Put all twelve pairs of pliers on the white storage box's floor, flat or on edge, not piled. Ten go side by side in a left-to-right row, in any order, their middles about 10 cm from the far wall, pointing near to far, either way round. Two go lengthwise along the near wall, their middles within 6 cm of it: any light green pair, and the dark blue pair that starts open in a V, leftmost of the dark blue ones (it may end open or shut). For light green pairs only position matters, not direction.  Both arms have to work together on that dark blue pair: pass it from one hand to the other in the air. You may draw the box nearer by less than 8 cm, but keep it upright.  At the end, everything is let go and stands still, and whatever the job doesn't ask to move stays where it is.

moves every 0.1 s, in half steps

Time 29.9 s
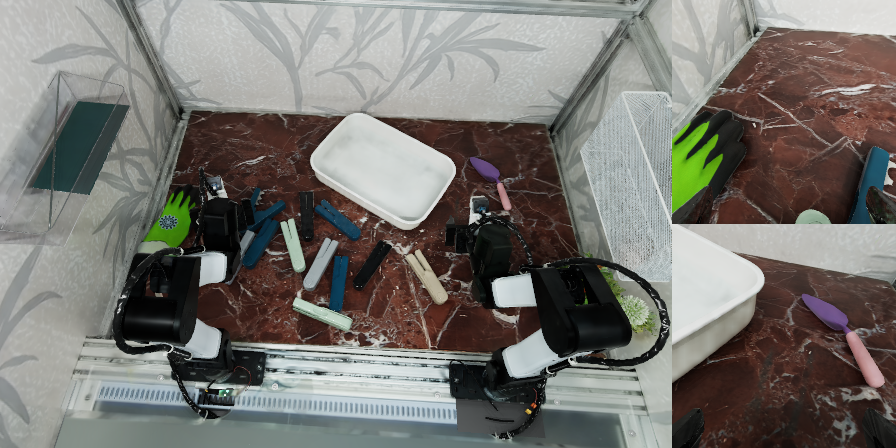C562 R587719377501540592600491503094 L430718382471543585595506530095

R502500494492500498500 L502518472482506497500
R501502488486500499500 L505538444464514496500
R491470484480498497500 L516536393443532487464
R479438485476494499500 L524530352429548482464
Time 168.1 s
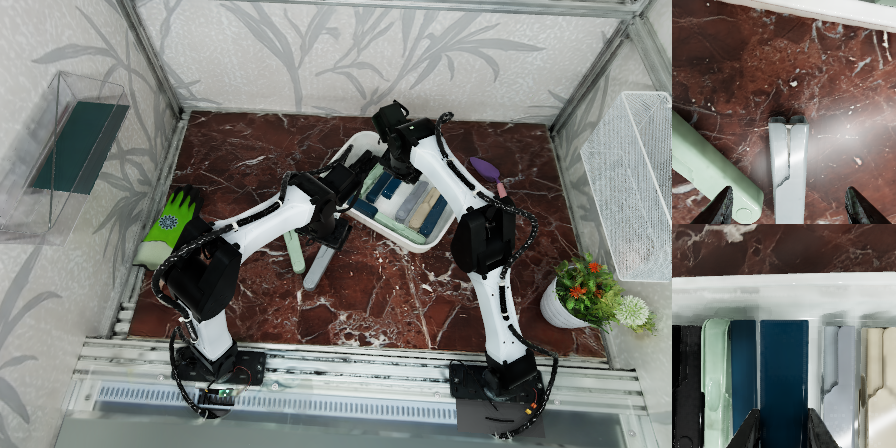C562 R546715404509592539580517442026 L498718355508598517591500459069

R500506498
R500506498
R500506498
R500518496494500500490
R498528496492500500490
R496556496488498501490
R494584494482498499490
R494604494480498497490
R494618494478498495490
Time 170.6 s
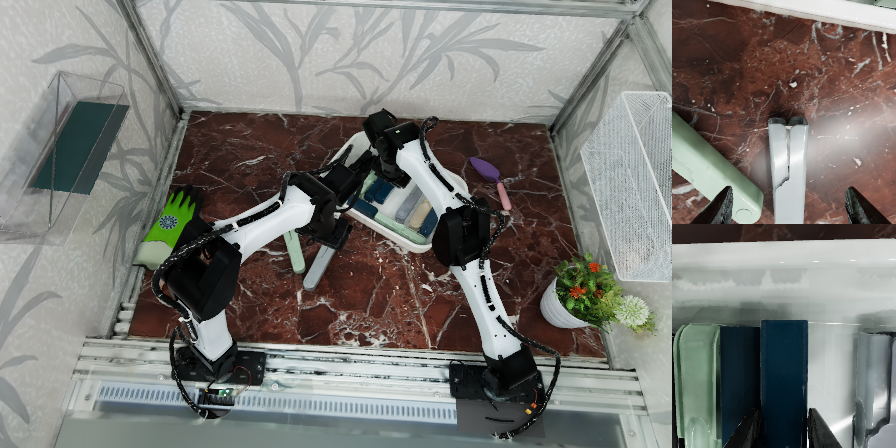C562 R543729408510594532580512441031 L498717355508598517591500459069

R491524486492498498500
R493518488494498498495
R494494492498500502500
R496472496504500504500
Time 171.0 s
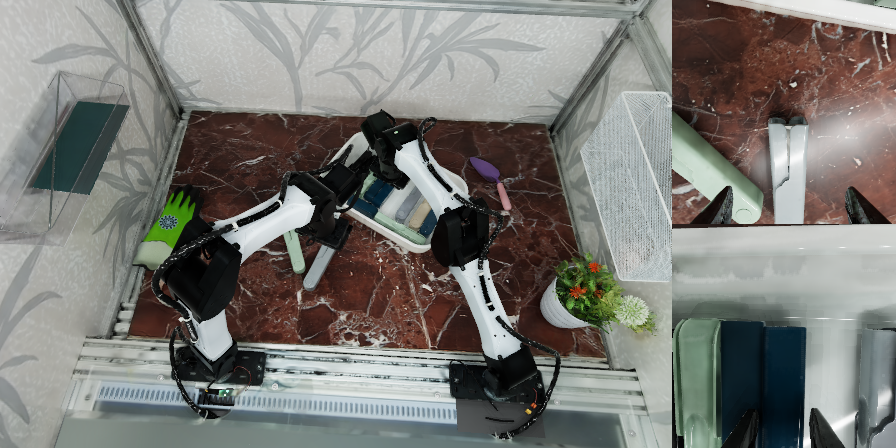C562 R542729408510594532580511441030 L498717355508598517591500459069

R498454496508500506500
R500434494514500507500
R513434481514500505500
R521436479514500503500
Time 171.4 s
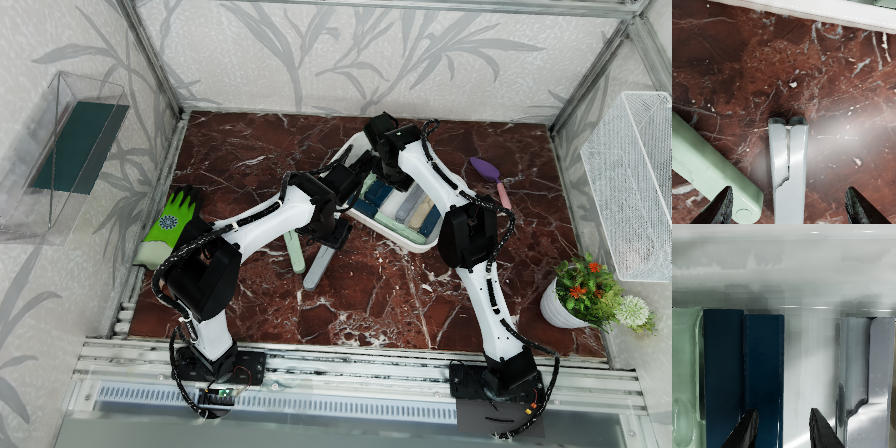C562 R544727403511595531580510441030 L498717355508598517591500459069

R523460481514500501470
R521486489512500501470
R520502493508500498489
R516500501508500498500
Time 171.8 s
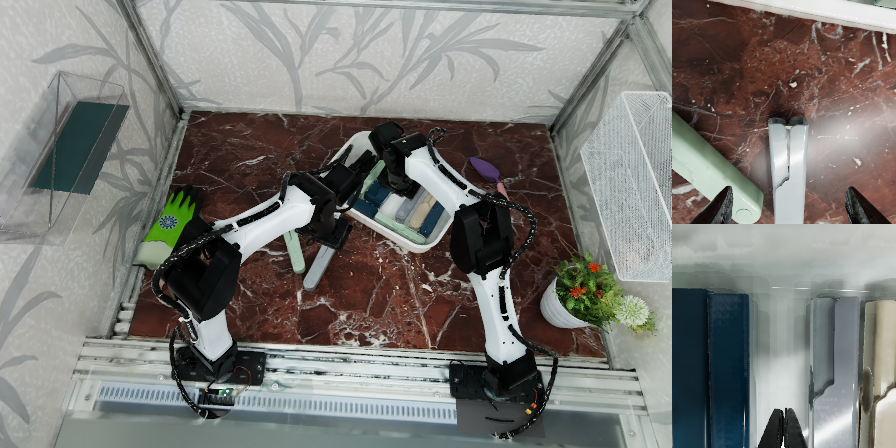C562 R546728399511595530580510441000 L498718355508598517591500459069

R509482510510500499500
R509474512510500499500
R509468512510500499500
R509468510510500499500
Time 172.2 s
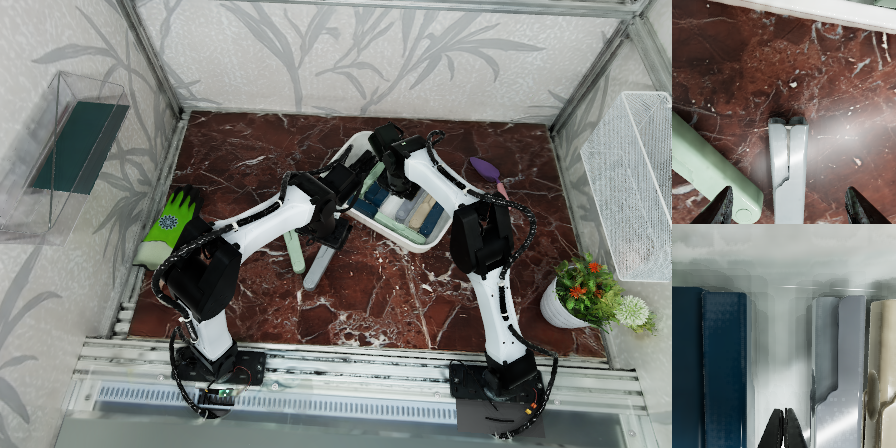C562 R546729399511594531580510441000 L498718355508598517591500459069

R509468510510500499500
R510468507508500500500
R508472508508498500500
R506480504
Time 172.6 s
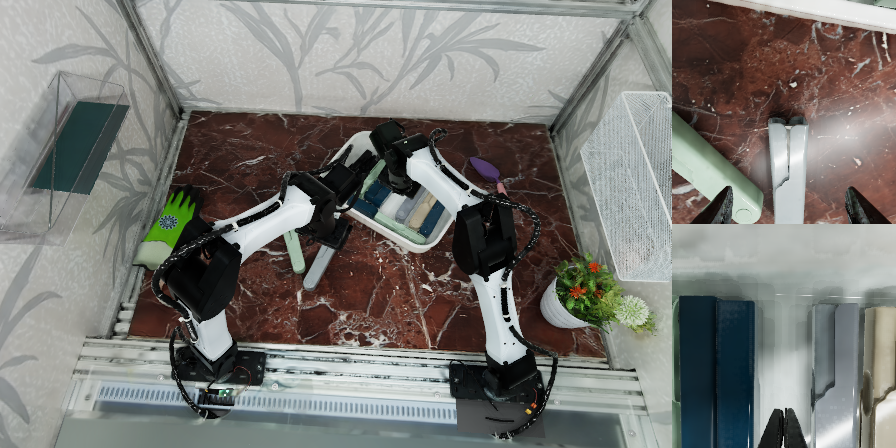C562 R547726400511594534580512441000 L498718355508598517591500459069

R504492502
R502504500
R502508500
R502508498
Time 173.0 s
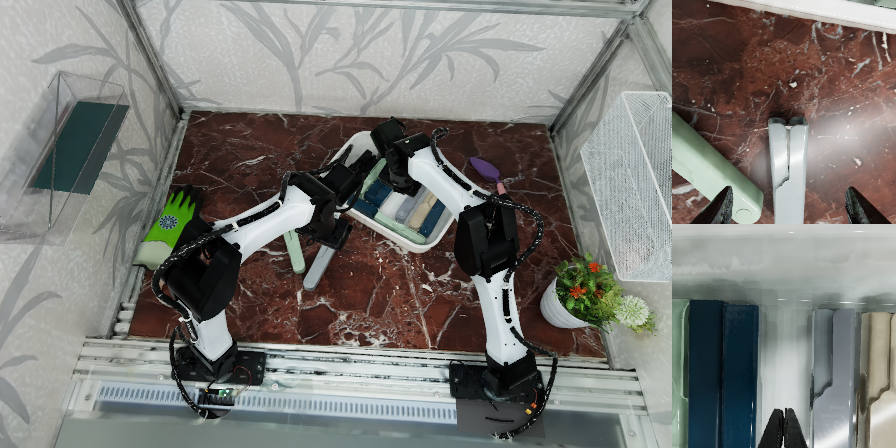C562 R547724400510593536581513443000 L498718355508598517591500459069

R502508498
R502506498
R500504500
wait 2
L504510504504500498500
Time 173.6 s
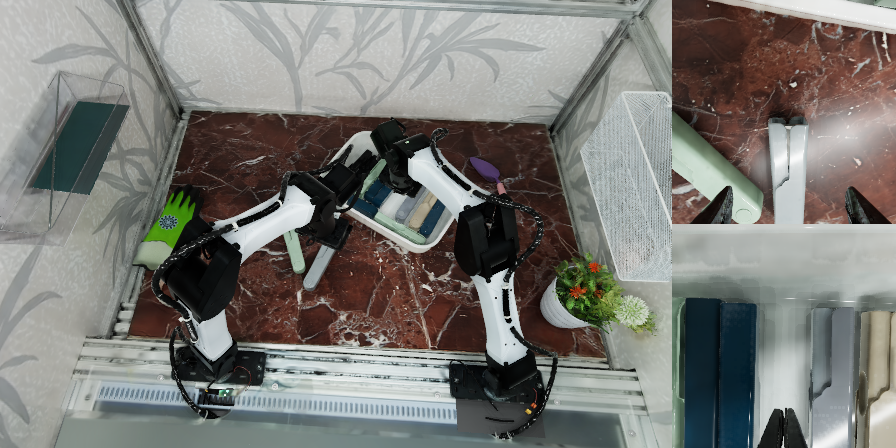C562 R547725400511593535581512443000 L498717355508598517591500459069

L511520509506500496500
L511550509506500496500
L506578506
L500592498
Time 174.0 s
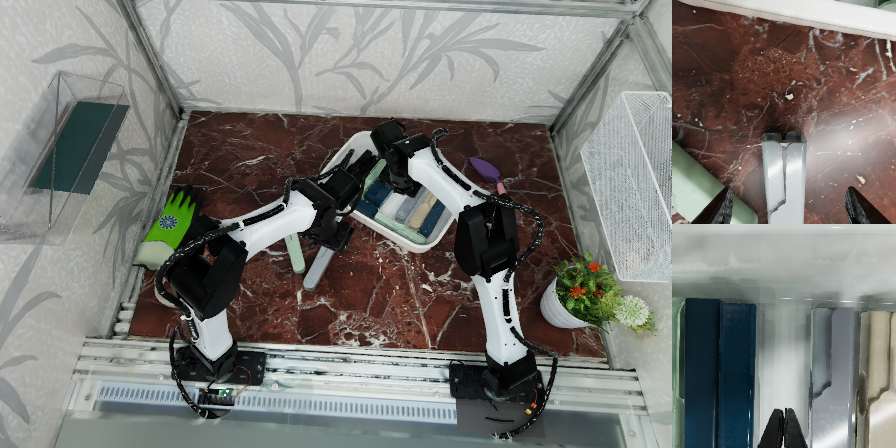C562 R547725400511593535581512443000 L499724356510598519591499459069

L498586498500500502500
L498560498500500500500
L498542500
R500500498 L496524500502500500477
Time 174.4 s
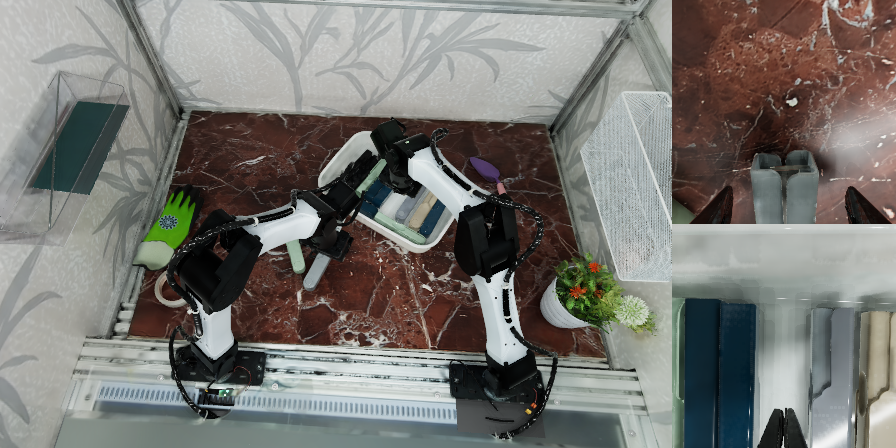C562 R547725400511593535581512443000 L499733356509598518591499459064

R502496496498500498500 L494516496500500502477
R502484498 L492512494498500502487
R502472498 L492512492
R498466502502500502500 L492512492498498502472
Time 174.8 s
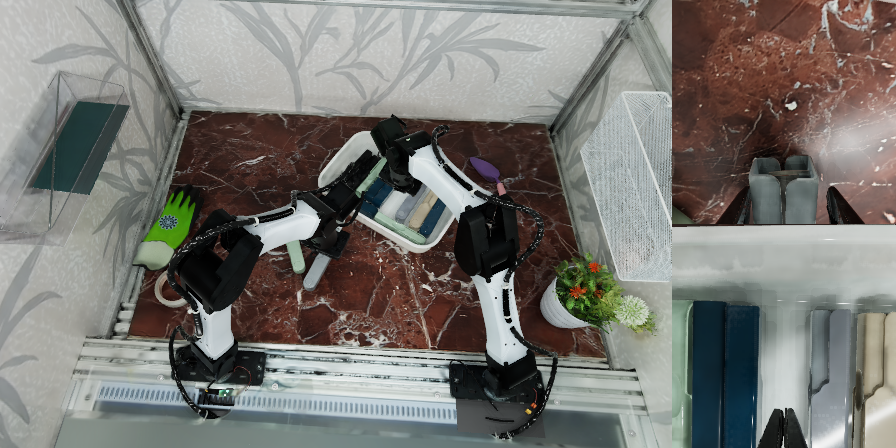C562 R547722400510593536581513443000 L500734356510598519591499459040

R496470502504498504500 L490512493498498504472
R502462470509488510500 L487508489496500504485
R507442442513480517500 L483504485494500506491
R503412406515466527540 L481470481492500508491
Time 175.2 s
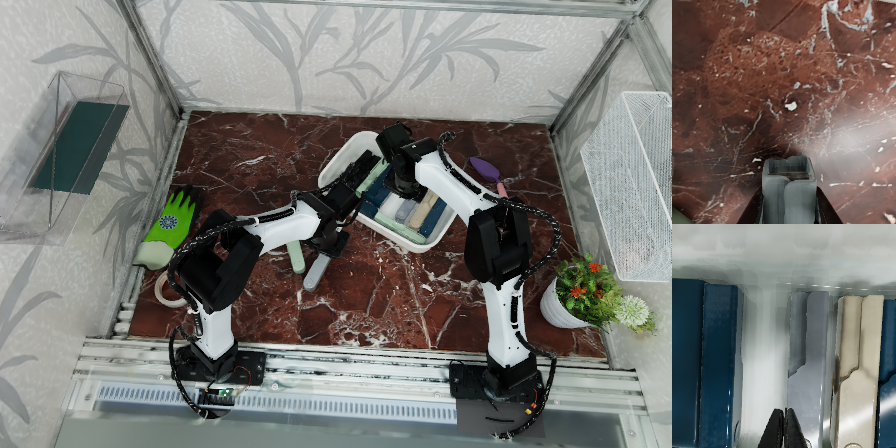C562 R550721392507594534583513446007 L500734356510598519591499459028

R487378403522458539540 L477434477490498509491
R446372419524452545540 L485396489490496501490
R412386431519450547518 L500364508495494488490
R369408451514446545510 L522360545494486460490
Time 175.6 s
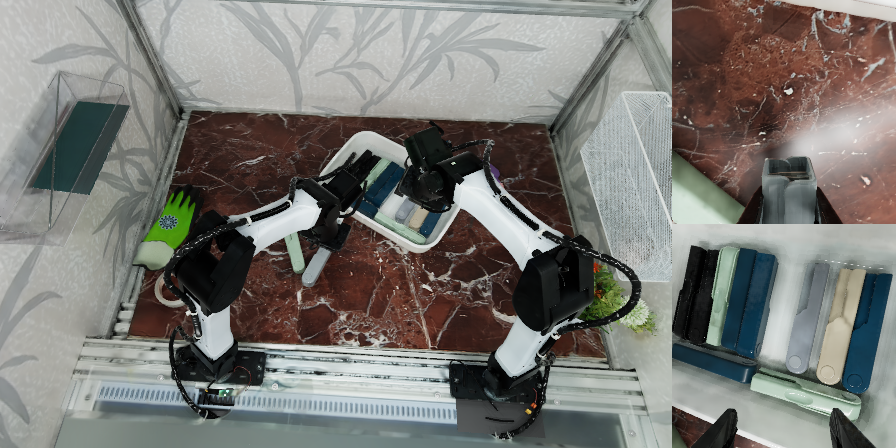C562 R545700379482588544587535465055 L500722357510598515591497459028

R341426454506444544500 L532372570485478437490
R342444458504448540500 L541394598479470413490
R356444472506456540500 L558412609476470397490
R401466483504468530500 L574434608478474387490
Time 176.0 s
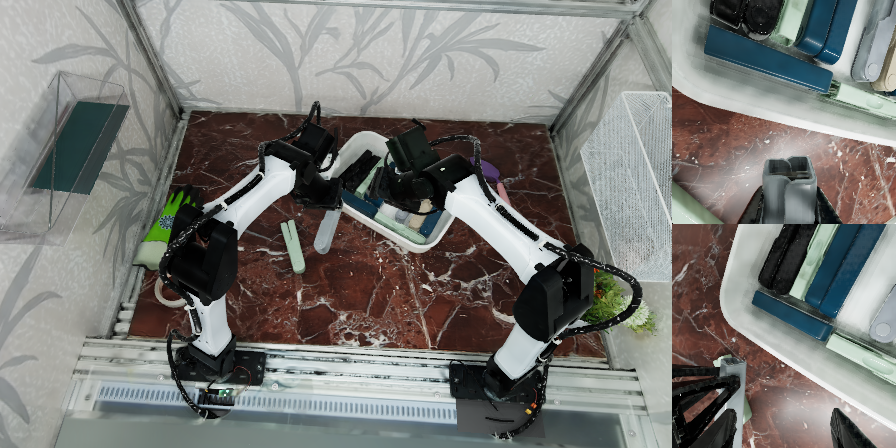C562 R524692373458582539585551485056 L504708374545588514588459478028

R433486490501478520500 L584438608483478379490
R458494496501486512500 L577444586488482392490
R466494498501490510500 L562454565489486406490
R470492498502490508500 L544466534489492437490
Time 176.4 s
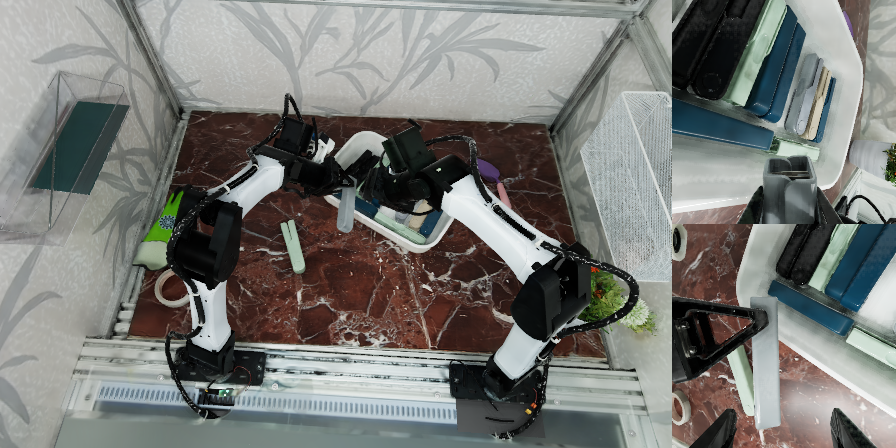C562 R521692372453581537583554488056 L513707386577562516563422496028

R472490500502490508500 L529474514490498458490
R472490500502492508500 L516472505495500474490
R472490502502492508500 L508474504499502482490
R476492501504494506500 L502482502501502488490
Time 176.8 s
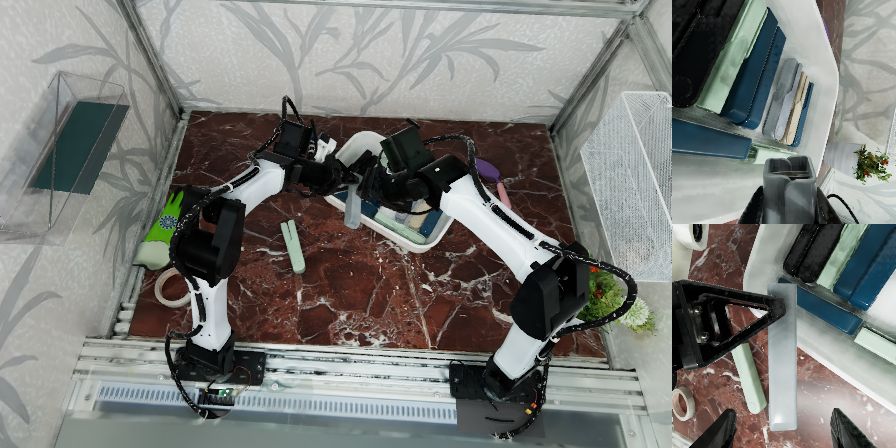C562 R519692372451579536583556490056 L516705387583554515554416500028

R486494501502496504500 L500484502501502490490
R494496500 L498486502502502492490
L498486502502502492490
L498488502502502494490
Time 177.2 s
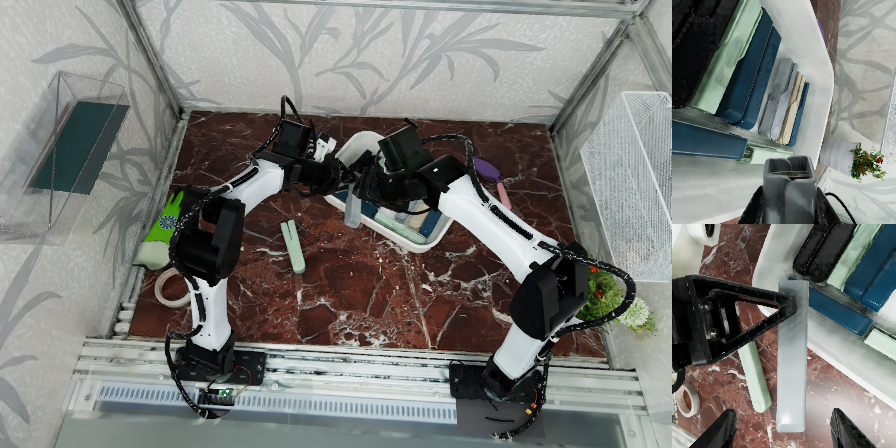C562 R517691372449578536582557491056 L516704387584552515552415500028

L500490502
L502494500
L502496500
hold
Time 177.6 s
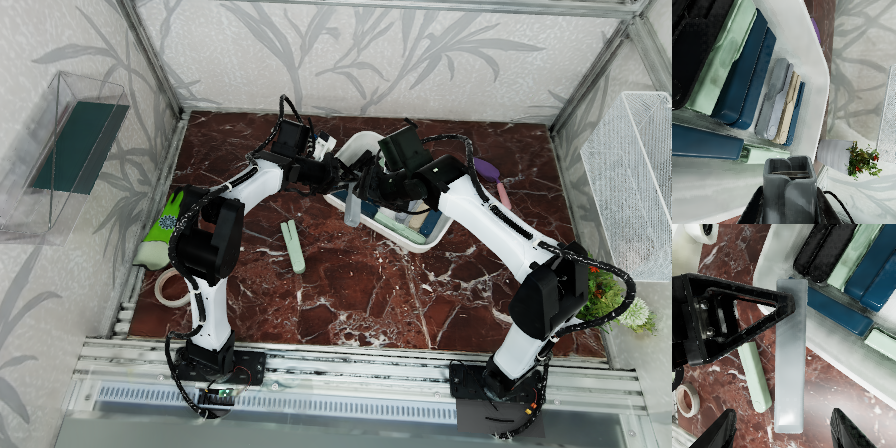C562 R517691372449578536582557492056 L516703387585550514551414499028

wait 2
R495514510
R489526519500504502500
R476552529
R468570534
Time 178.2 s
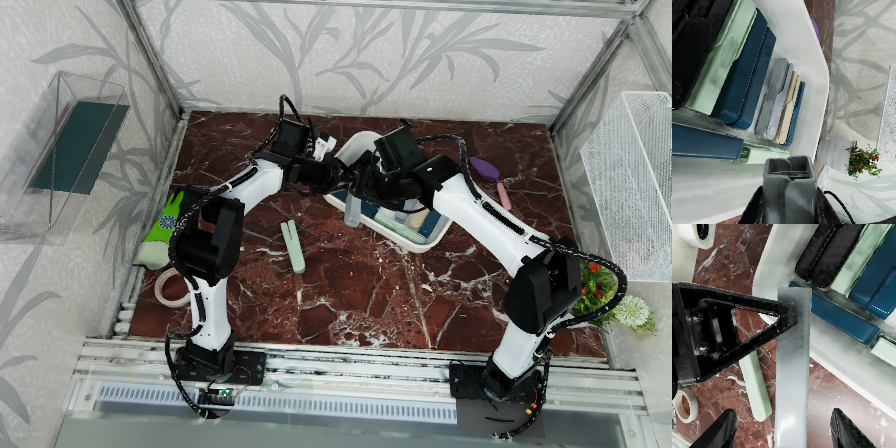C562 R515694375449578536581557492056 L516703387585550514551414499028

R471570526498504500500
R479564513494504498500
R490538503496504498479
R500520498496504500479
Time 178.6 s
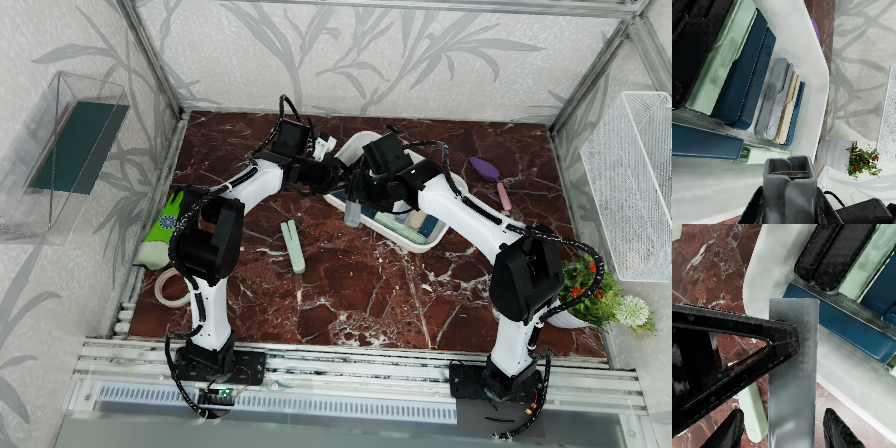C562 R511702378449579535582557491047 L516703387585550514551414499028

R504512496498504500488
R504510494
R504512494498504500478
R504510494498504500478
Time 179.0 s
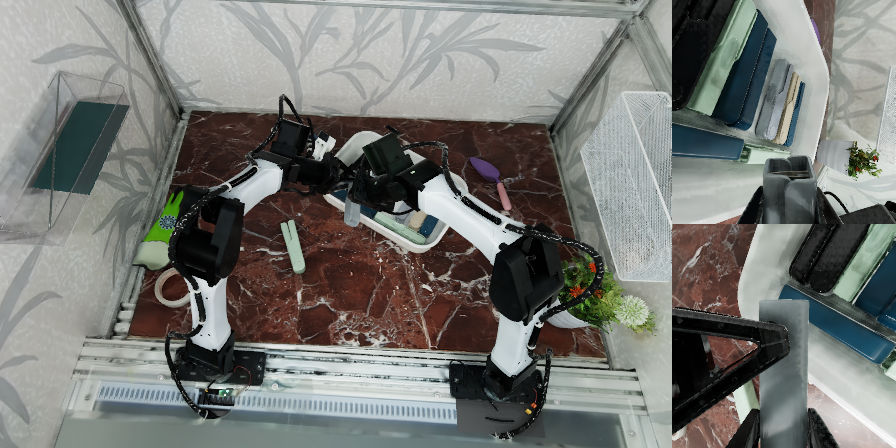C562 R512703378450579536582556490026 L516703388585550515551414499028

R498506494498502502488
R500506494498502502489
R500504492498502500489
R502504492
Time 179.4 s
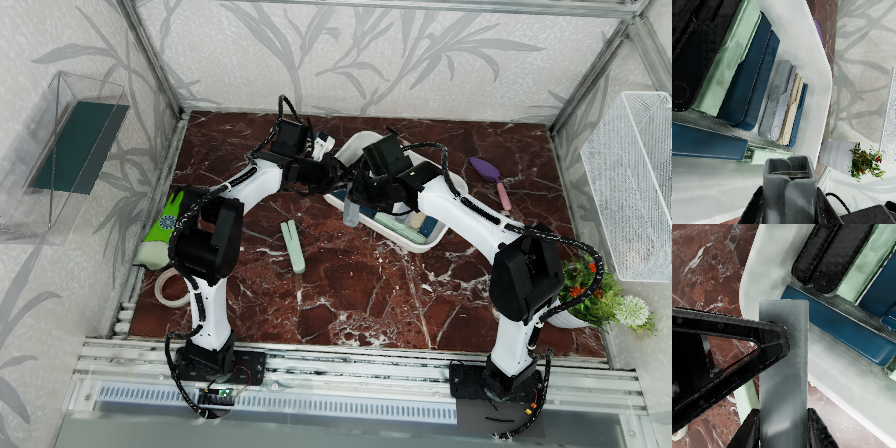C562 R512704378449578536582557491026 L515704388585551515552414499028

R504502492 L502494500
R504500492 L502494500500500498525
R504500494 L502494500500500498525
R504498496 L492492496498500498517
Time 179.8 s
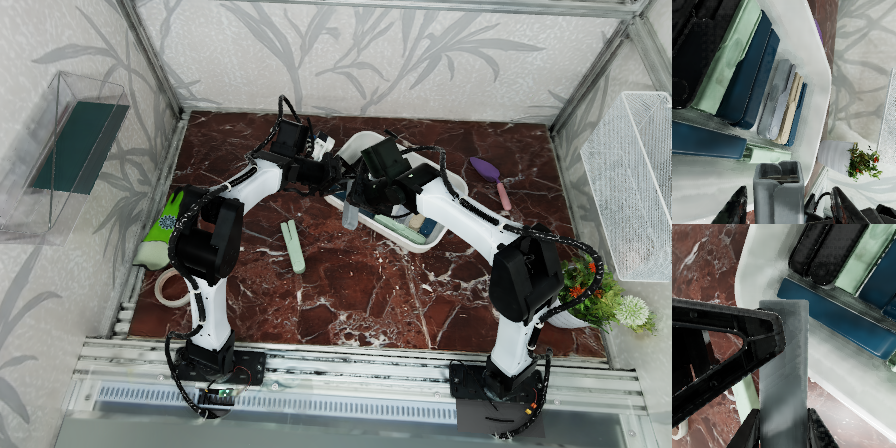C562 R511705377450579535582557489026 L515704388585551515551414501051

R504492502 L479492491
R506492504502500498490 L455488482496500506500
R508494502500500498490 L432484472493498512500
R531494510497510488490 L409502455492492540500
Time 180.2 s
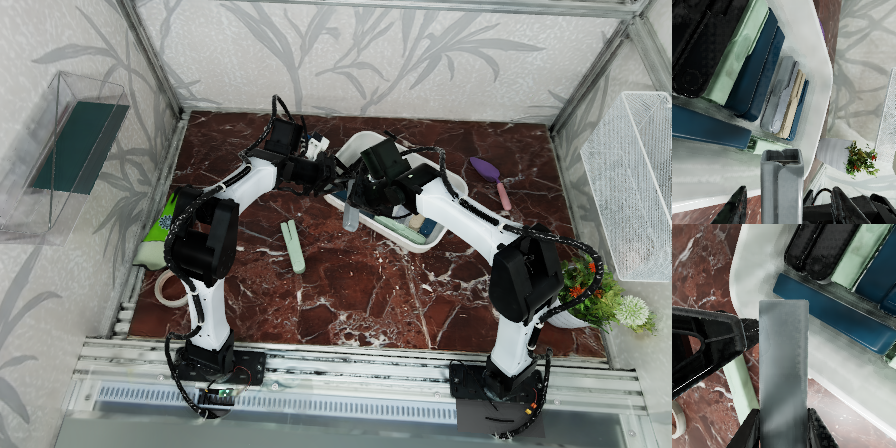C562 R512706376451581533582555487026 L510702387584553514553415504052

R553492519495518478490 L399522439493490562500
R593490551494538460490 L388550426489484593512
R624494579491554446490 L369572419484480611512
R648544602487566439490 L357584416477476623507
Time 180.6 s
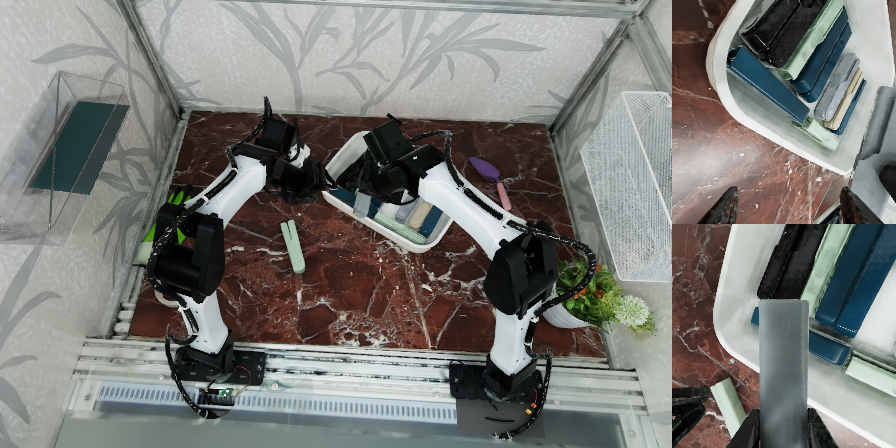C562 R522700385469586541586544474026 L496707379558579517579440513063

R662596599480570435490 L347582418473476628500
R638626571479558443490 L354566434476476617500
R609624552481546453490 L365552445478476603500
R568582526488528471490 L396540464484480577500
